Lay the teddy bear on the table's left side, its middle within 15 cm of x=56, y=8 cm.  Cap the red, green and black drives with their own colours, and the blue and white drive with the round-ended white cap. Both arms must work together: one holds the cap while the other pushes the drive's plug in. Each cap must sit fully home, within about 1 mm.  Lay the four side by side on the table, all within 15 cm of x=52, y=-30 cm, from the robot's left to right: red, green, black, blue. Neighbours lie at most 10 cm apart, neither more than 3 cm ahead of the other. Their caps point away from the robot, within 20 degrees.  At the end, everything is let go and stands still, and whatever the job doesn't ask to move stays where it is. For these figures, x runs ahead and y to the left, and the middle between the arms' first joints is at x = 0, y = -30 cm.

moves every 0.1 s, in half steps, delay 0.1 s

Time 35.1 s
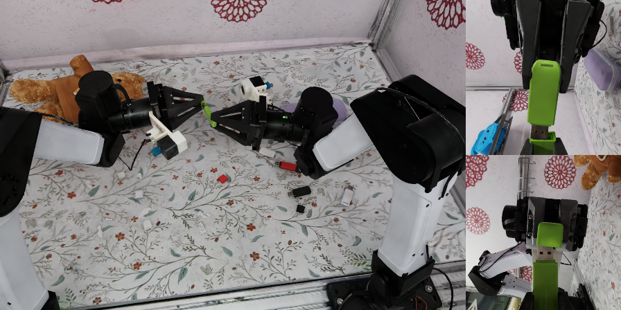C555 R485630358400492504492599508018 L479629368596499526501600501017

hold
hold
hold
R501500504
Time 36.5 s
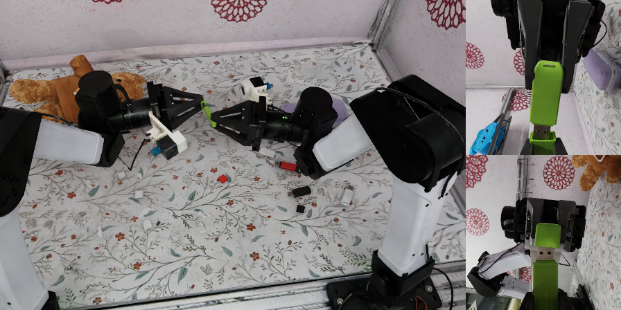C555 R485631358400493505493599507018 L479629368597499526500600500017

R503506506
R503506506
R503504504
R503504504
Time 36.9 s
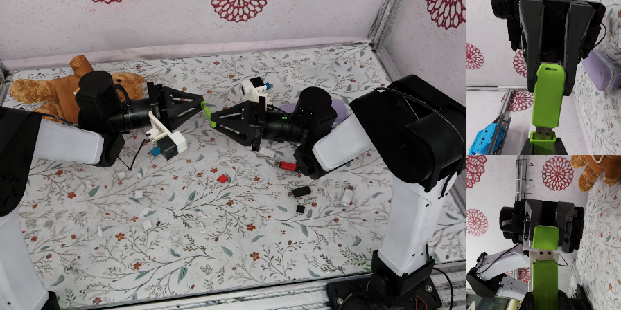C555 R485631358400493505494599508018 L479629368597500526500600500017

R503504504
R503502504
R503502504
R503502504
R501502504
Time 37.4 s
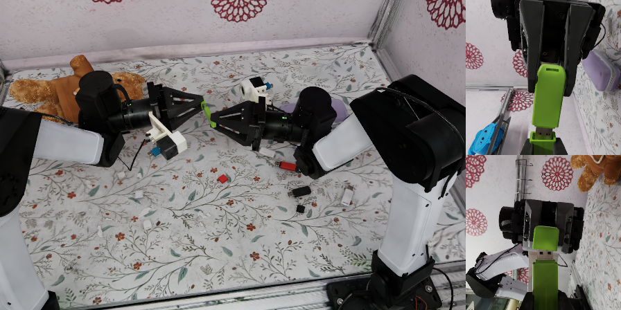C555 R485631358400494505494599509018 L479629368597500526500600500017

R502502502
R502502502
R502504502
R502504502
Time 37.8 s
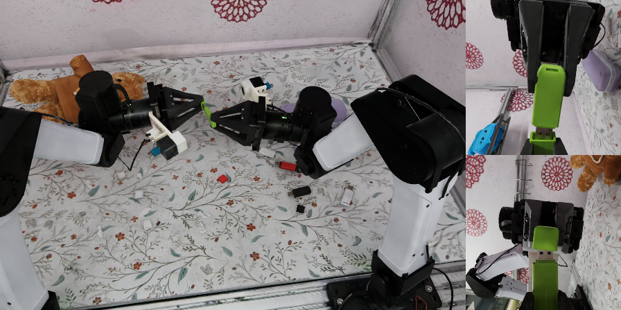C555 R485631358400494505494599508018 L479629368597500526500600499017

R498500502498502498490
R494496499499502496490
R490494499499502494490
R486492498501502494490
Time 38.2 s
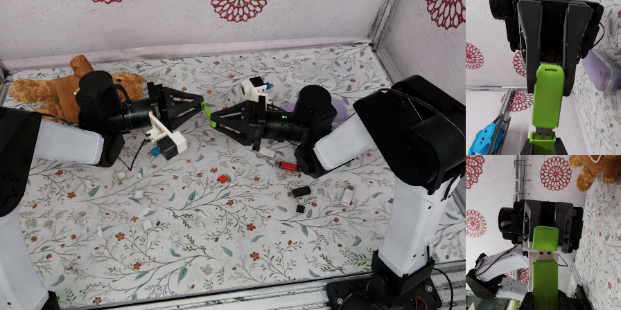C555 R485631358400495505496600507018 L479629368597499526501600500017

R486496498
R486496498
R486498498
R486498498
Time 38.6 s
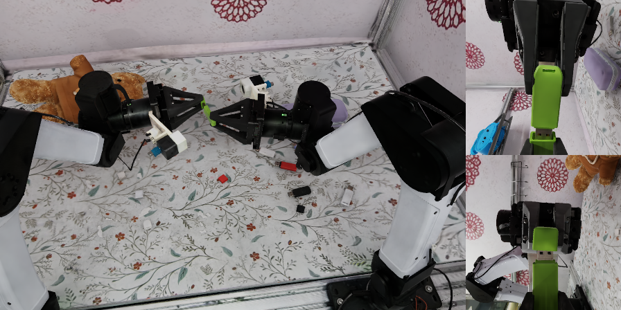C555 R485630358400497506498600506018 L478629368596499527501600501017

R488498496502502500490
R490500497502508500490
R494500497500510500490
R498502498500512500490 L504500497
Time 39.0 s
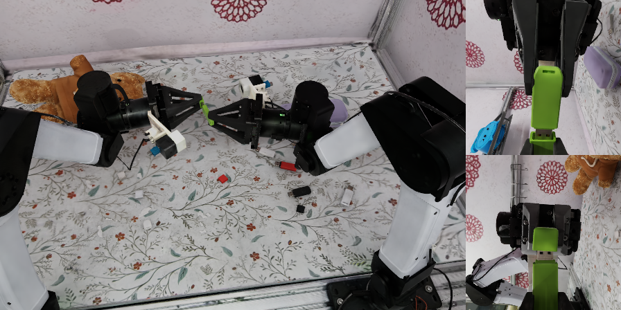C555 R484630359400498509498600506018 L478629368596499527501600501017

R503504496500514500490 L506500497
R506506499500516500490 L504500497
R506504501498514500490 L504500497
R504504503496514499490 L502500498
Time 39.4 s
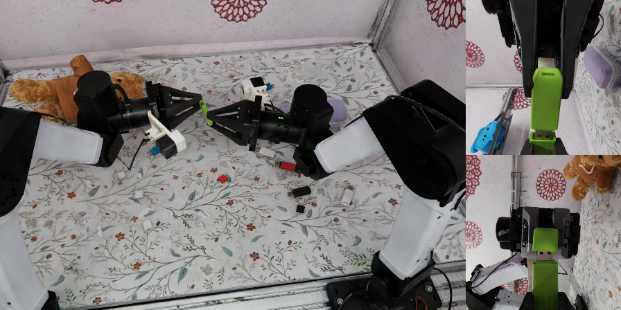C555 R484630358401498515499600506018 L478629368596499527501600501017

R501502506494514499490
R499502510494516499490
R496500514492516499490
R494498515492518499490
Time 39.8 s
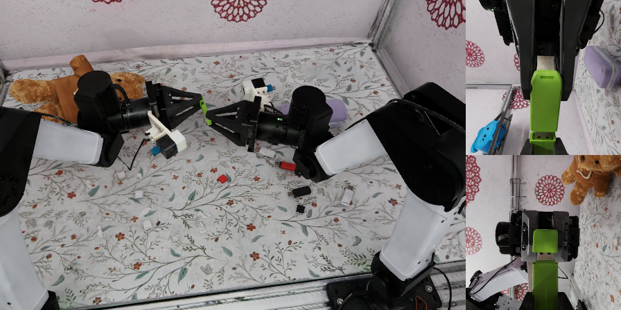C555 R483630359402499519500600504018 L478629369596499528501600500017

R494500515494520499490 L503500496
R492500515496522501490 L505500495
R496500516496514501490 L505500495
R502500516498506502490 L507500493
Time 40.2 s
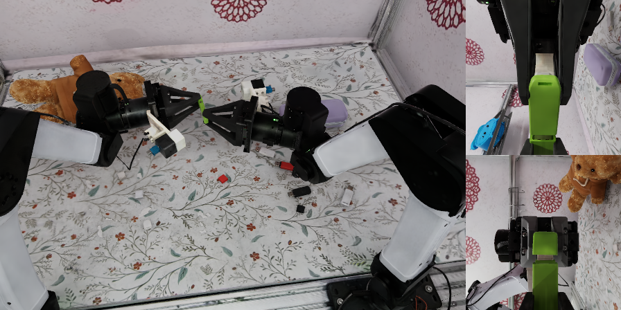C555 R481630360403500525501600502018 L477629369596499529501600500017

R506500517498500502490 L509500491
R506500519498498502490 L509498491
R506500519 L507498493
R504500517 L507498493
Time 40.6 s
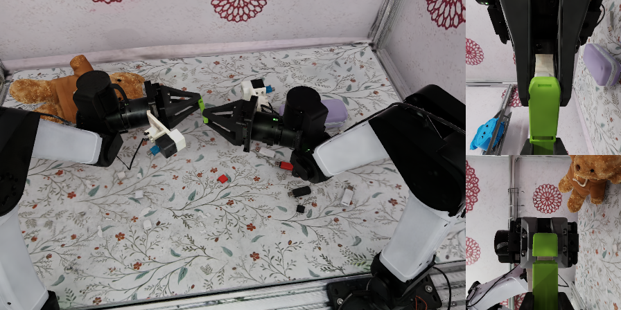C555 R482630360403501523501600502018 L477629369596499529501600500017

R504500517 L507498495
R502500516 L505498495
R502500516 L505498495
R502500516 L505498495
R502500516 L503498496
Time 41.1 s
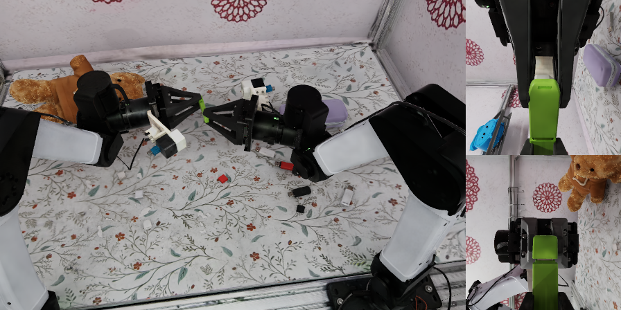C555 R482630360403501523501600502018 L478629369596499528501600500017

R502500514 L503498496
R502500512 L503500496
R501500510 L503500496
R501500510
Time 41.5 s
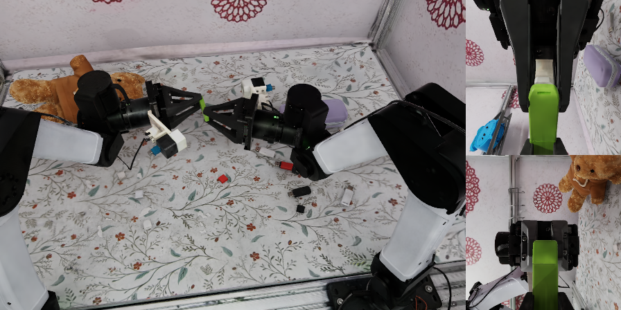C555 R482630361403500523501600501018 L478629369596499528501600500017

R501500510
R501500510
R501500510
R501500510
R501500510
R501500510
R501500510
R501500510
R501500506 L501498496500502500521
R503500504 L501498496502502500521
R504500501 L500498498502500500517
R495490475504490503490 L478500529500482500500
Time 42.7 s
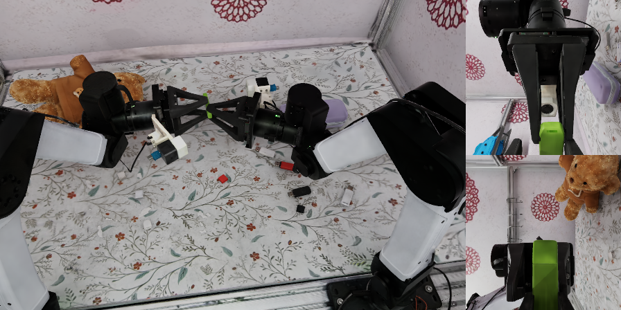C555 R484632365405502531502600499018 L482629363599499517501600501037

R493490463506486503490 L467500536500478500500
R494486455505482505490 L460502541498474500500
R504486452508482503490 L451506534496474499500
R515488449508482503490 L440510526494474501500
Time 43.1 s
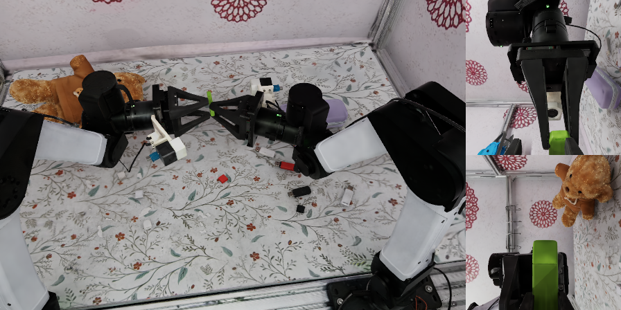C555 R485633366406504534503600497018 L481627363599499516501600502037

R511498465509492491490 L438522508477470507500
R499506476511498481490 L442532494464464511500
R482522496513506459490 L453546476447458523500
R474542515512512443490 L457564472435452534500
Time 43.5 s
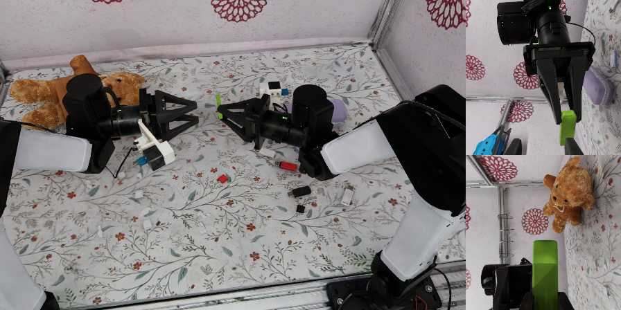C555 R490638369410514542513599494018 L476626356598503520498600493037

R464550528514512425490 L458584468429450547500
R466558532513508415490 L459606462424450559500
R471572533513502401490 L456626454422452572500
R476592531508496392490 L451634447422456585500
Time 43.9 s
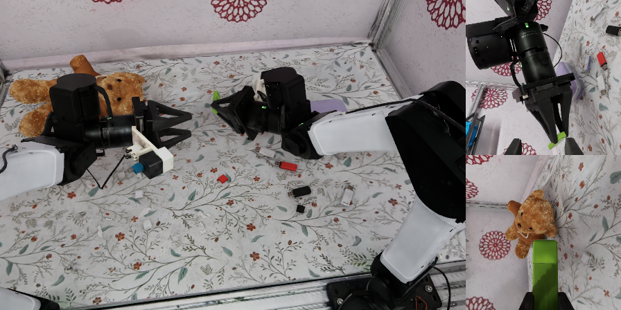C555 R484644381432547556554584496018 L474630346590532529480591463037

R480608526503488385490 L445624444429462596500
R485606518499480383490 L438616437438468603500
R489596511498474391490 L429614428445474610500
R491584505497470399490 L420612421451482615500
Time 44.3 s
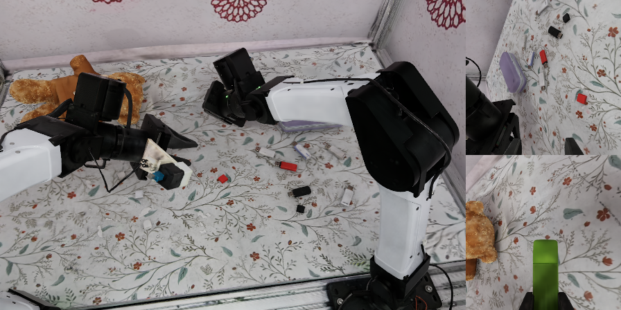C555 R481656390462574556588547497018 L475637337572565523456569442037

R493576495493468414490 L415604426457488613500
R493568491491470428490 L412598436463492612500
R490558485491472448490 L411586444472496603500
R486550480491476462490 L414568452479498594500
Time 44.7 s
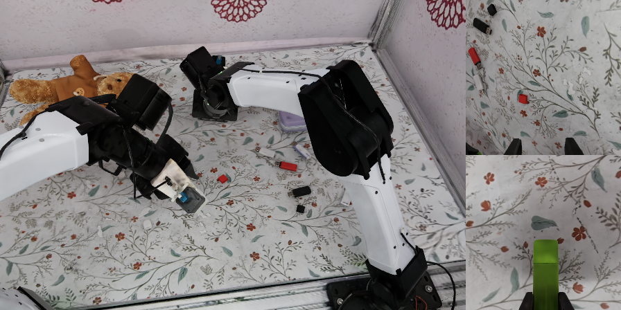C555 R482666395491584553600508504018 L474647326539592508431535436037

R479544475492478481490 L416552467486498579500
R471538476495482493490 L422540478489496567500
R465530475496484503490 L431530491495494554500
R461530475495486507490 L438524498496494542500
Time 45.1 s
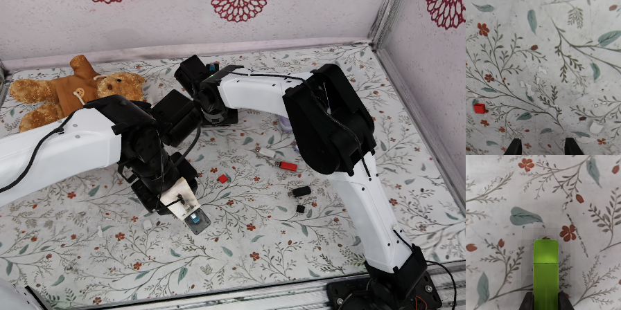C555 R485671395500586552600496508018 L471651321517599501423514437037

R461528475495486507490 L445520503500494534500
R461528475495486509490 L449518507500494530500
R459526474495486509490 L453516508500494528500
R459522474495486509490 L455516508499494526500
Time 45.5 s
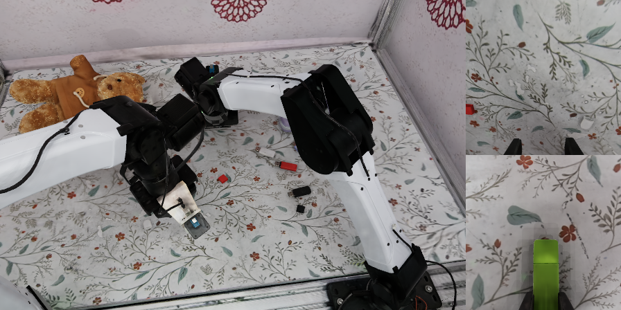C555 R485672395500585552600495508018 L469652320512599501423510437037

R459518476495488509490 L459514507499494524500
R459518474495488509490 L469508506502496518500
R459518474494488511490 L477502507503496510500
R463516477495488509490 L487500506503498506500
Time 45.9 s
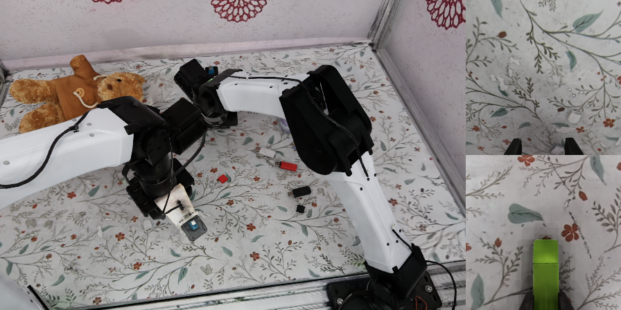C555 R483673394499585552599496509018 L465654320503600500423502436037

R472512482493490509490 L493500505
R485506492495494507490 L497500504
R494502497
hold
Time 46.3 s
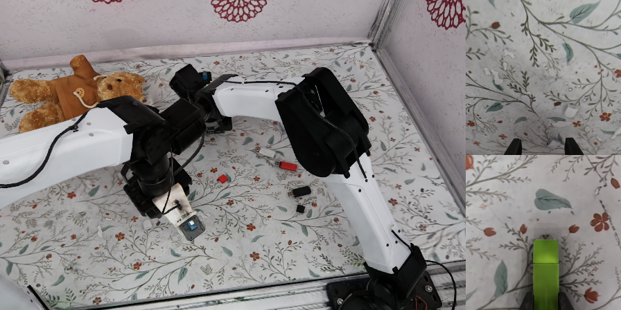C555 R479675392493586550599500514018 L464654321501600501423501436037

hold
hold
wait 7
R502498498500500498520
R502498498500500498520
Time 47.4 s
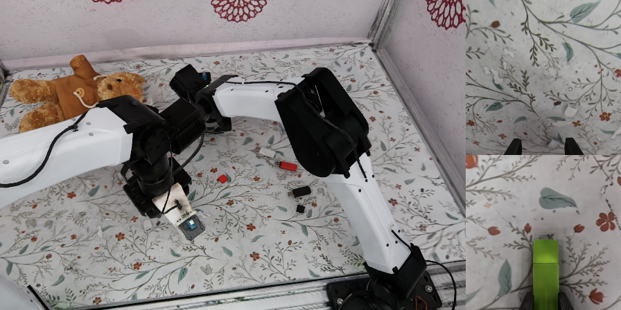C555 R479675392493586550599500514020 L464654321501600501423501436037

R502498498500500498517
R504498499
R504498499
R504498501
R504494499
R504488497
R505472493
R503456490
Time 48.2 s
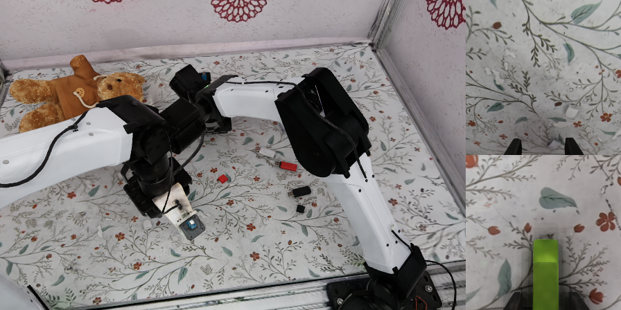C555 R479675391493587549599500514036 L464654321501600501423502436037

R508440489498500500500
R505424491502496500500
R520418485498482500500
R535418478494468497500
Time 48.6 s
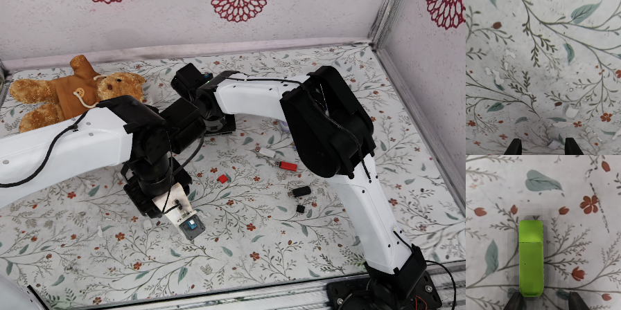C555 R483671387497589545598495517036 L464654321501600501423502436037

R566438460487444494500
R593460452481428491500
R608476444480414495500 L511502511
R600478443484404502500 L519506523
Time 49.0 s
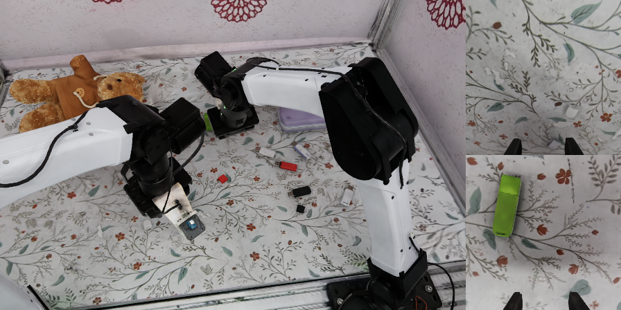C555 R503666377491595530588493548036 L465654322501600501423502436037

R590476441490398513500 L546514552
R582474444499396522500 L565520573
R574474447506400529500 L584526596
R562474456514406534500 L589528603
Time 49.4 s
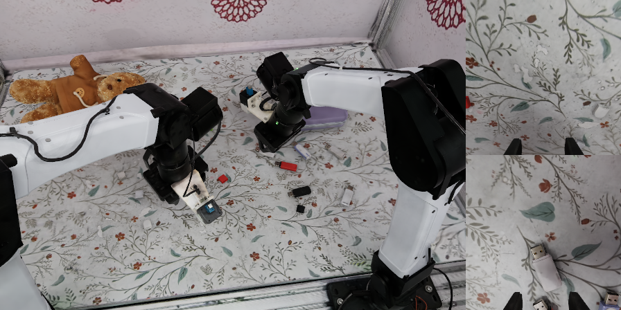C555 R521666367478596516564502576036 L475656333502600501423502436037

R543472467522416535500 L580526593
R532474474524426533500 L566524577
R516474482524438531500 L542518548494500503500
R510474489525450527500 L525514527493500505500
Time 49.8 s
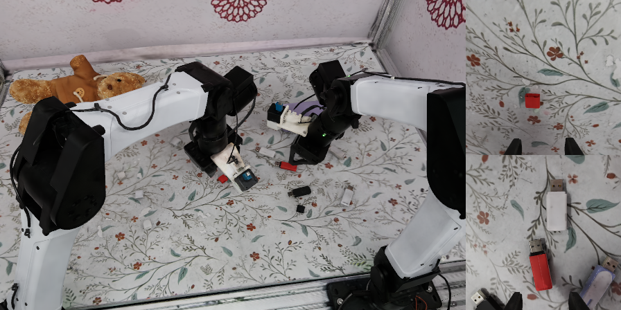C555 R533665361463592510536505593036 L490660351505600504423506436037

R499476496519464523500 L504510503491500507500
R490476501516474518500 L495506491493500507500
R483476508512484516500 L490506487493500507500
R483478508508490513500 L490506487493500505500
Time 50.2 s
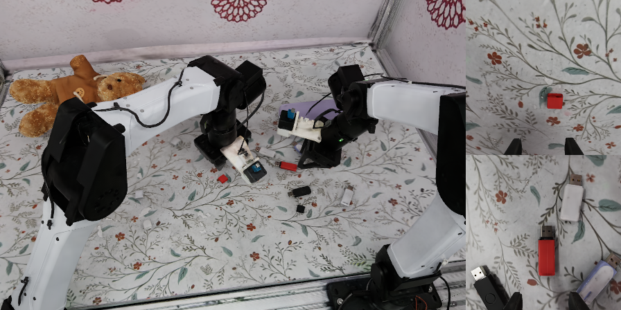C555 R534664359456590509523501597036 L491661353504600503423505436037

R485480508507494511500 L491506489495500505500
R487480508507496511500 L493506491
R487480508507496511500 L495506491
R489482509505498509500 L497506494
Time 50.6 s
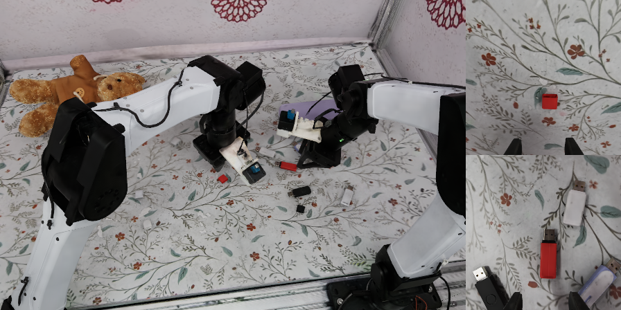C555 R534664359454588509521501598036 L490661352502600501423503436037

R493488509505500507500 L499504496
R495492507
R497494508
R499496506
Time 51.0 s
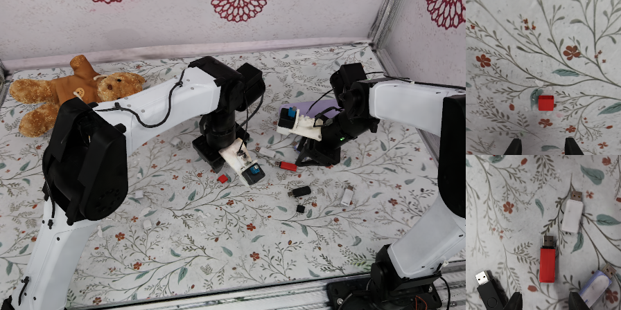C555 R533662360451587510520500598036 L490661351502600501423502436037

hold
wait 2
R500506502 L500506500
R498512502 L500512500
R494526503498504500500 L498528500500502500500
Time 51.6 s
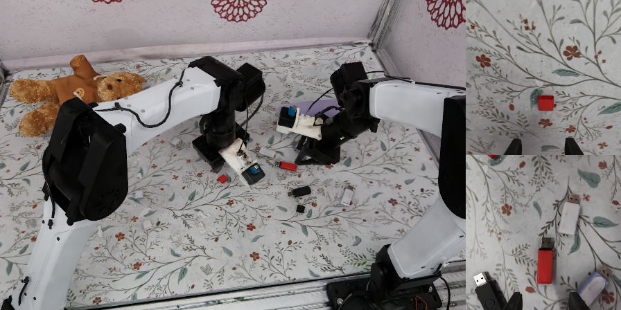C555 R532662360451586512520498598037 L490661351502600501424502436037

R492542501498506500500 L498542500
R490558499494508499500 L498552500498502502500
R490568497492508497500 L503550504
R490562497494506497500 L505546505
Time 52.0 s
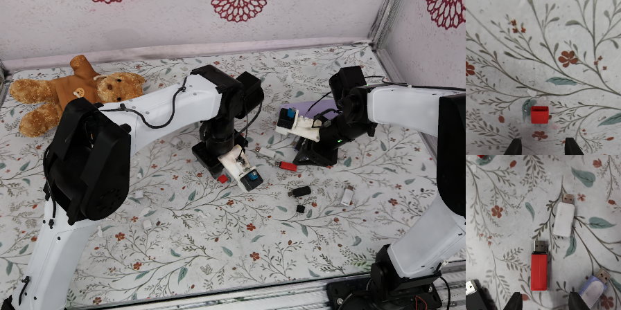C555 R531666361451586513523498597037 L489668351500600499424499436037

R494554499496504497500 L504542503502504498500
R500544500 L503532504
R500540498 L505524507
R501532494497502496500 L503516504
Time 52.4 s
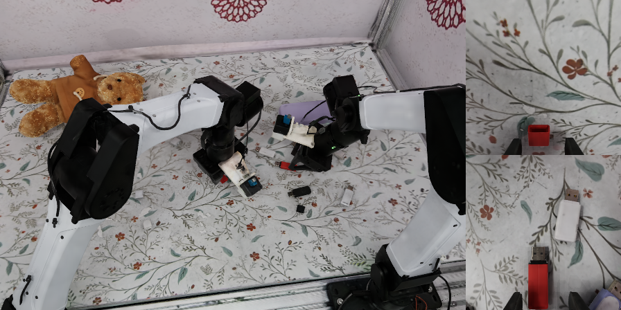C555 R531671362450585515524498597037 L489673351500600499424499436037

R503528490495502495500 L504512503
R502526488495502495500 L502510502
R504526486493502495500 L500508502
R504526486493502495500 L500508500
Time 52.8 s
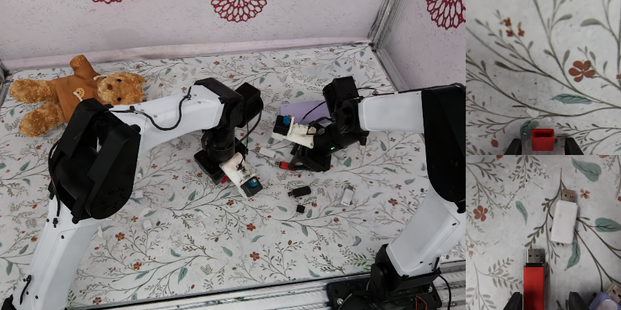C555 R530672363450585516525497597037 L490673351501600499423500436037

R504524486493502495500 L500508500
R504522488493500495500 L500506500
R503514492495500495500
R503506496
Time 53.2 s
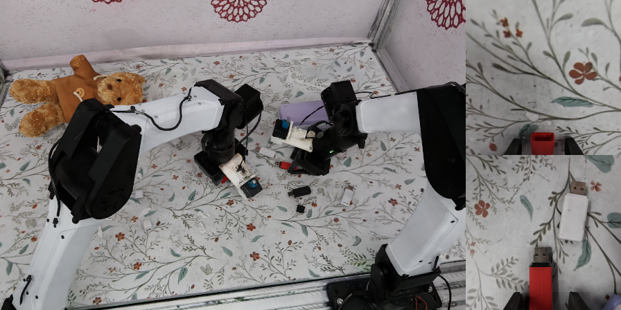C555 R531674361451586513525499597037 L490674351501600500423501436037

hold
hold
hold
R500498500500500500463 L500498500500500500463
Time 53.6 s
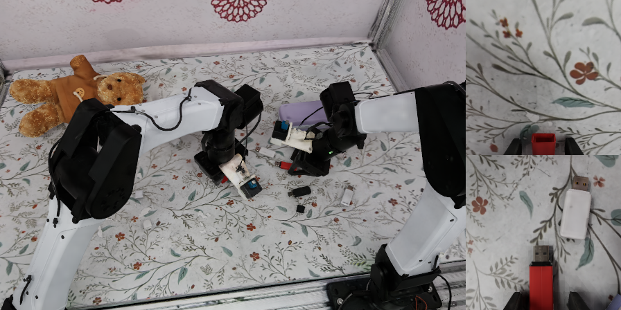C555 R531675361452587513525499597037 L490674351501600500423501437037

R500498500500500500463 L500500500500500500463
R500498500500500500484 L500500500500500500485
R500498500500500500484 L500500500500500500485
R500498500500500500484 L500500500500500500485
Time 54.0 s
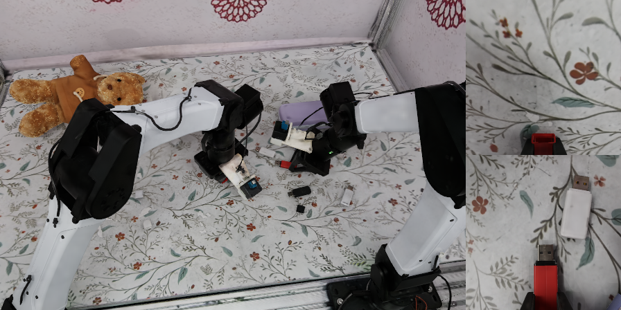C555 R531675361452587513525500597016 L490674351501600500423501437016

R500492500 L500494500
R500488500 L498488500
R500472500 L498474500
R498456502 L500458500
R488438502503512510490 L499438504504496486490
R477426509506524519490 L500422512510492473490
R457420502501544540490 L495408520519486446490
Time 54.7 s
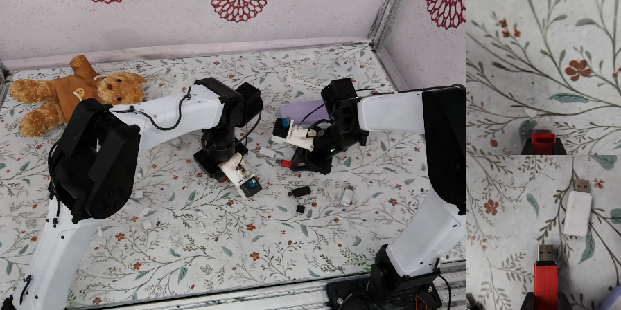C555 R531669361452586515529500596016 L489672350502600499423500437016

R440424494494558560490 L496390534529480421490
R425426490481564580490 L501382551540480398490
R413418501476564594490 L519376567551484386490
R408404510468556603490 L531376571558494385490
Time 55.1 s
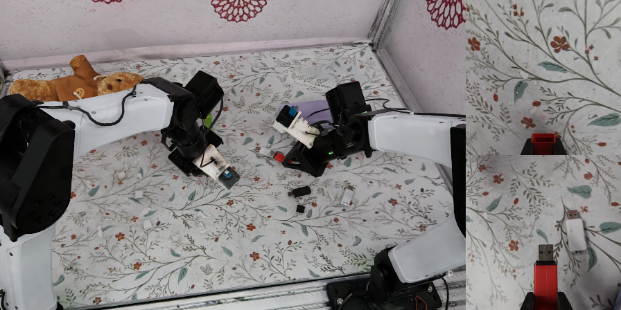C555 R523662356436573525555520581016 L480662351535593512437533430016

R404394511463546610490 L537370573566504384490
R404384511455532609490 L535360573573514389490
R404378508453518609490 L529346570581520394490
R407376504446502602490 L524336566585526406490
